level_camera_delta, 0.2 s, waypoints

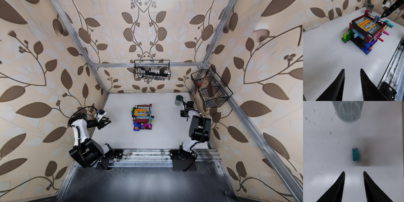R 321 842 507, 2 90 44, 100 -1 -2, 42. L -378 686 360, 60 61 51, 69 -9 -72, 34. Camera 896, -2 77 64, 100 2 0

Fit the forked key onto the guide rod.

R506502538507487502501 L500486505512503502501
